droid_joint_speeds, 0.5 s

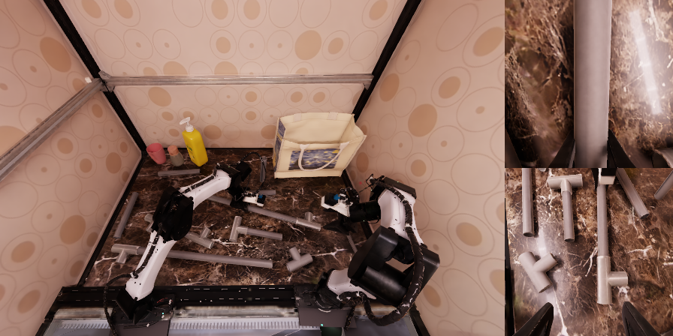R joints -33 84 67 -88 -39 -114, 216 -339 169, 21 62 -76, 94 -34 -1, 65. L joints -40 142 120 -61 19 69, 356 -53 15, -14 -33 -93, -94 33 2, 27. Camera -55 -51 795, 64 -4 -77, -6 -100 1

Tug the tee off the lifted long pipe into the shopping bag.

[0.00, 0.00, 0.00, 0.00, 0.00, 0.00, 0.30, 0.00, -0.07, -0.01, 0.00, 0.00, -0.02, 1.00]
